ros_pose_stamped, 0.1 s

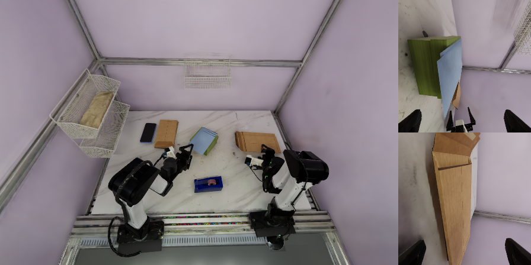R 338 -352 61, 95 -10 -30, 30 -4 95, 91. L 341 61 116, 78 -61 -15, 12 -9 99, 92. Camera -115 77 875, 61 -8 -79, -9 -100 3
right_pose: {position: {x: 0.3382, y: -0.3522, z: 0.0615}, orientation: {x: 0.601, y: 0.539, z: 0.397, w: 0.437}}
right_gripper: {position: 0.0915}
left_pose: {position: {x: 0.3410, y: 0.0610, z: 0.1156}, orientation: {x: 0.680, y: 0.335, z: 0.285, w: 0.587}}
left_gripper: {position: 0.0917}

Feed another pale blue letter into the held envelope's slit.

right_pose: {position: {x: 0.3444, y: -0.3512, z: 0.0570}, orientation: {x: 0.604, y: 0.538, z: 0.394, w: 0.437}}
right_gripper: {position: 0.0923}
left_pose: {position: {x: 0.3507, y: 0.0516, z: 0.1107}, orientation: {x: 0.679, y: 0.334, z: 0.285, w: 0.589}}
left_gripper: {position: 0.0920}
